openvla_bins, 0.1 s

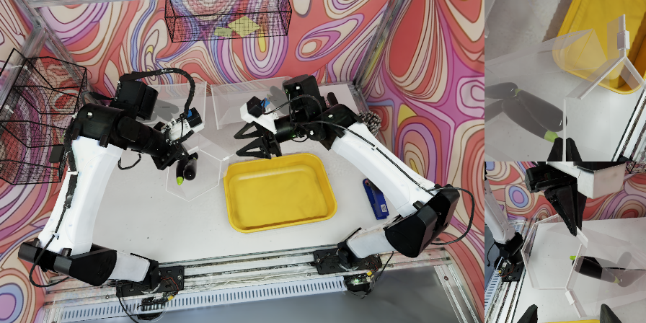R -3 -43 639, -92 30 25, -11 -81 57, 48. L -150 -18 666, 44 22 87, 52 72 -45, 1. Camera 865, -3 -50 -86

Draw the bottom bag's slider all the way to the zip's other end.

129 127 132 139 122 124 140 128 128 128 128 128 128 0
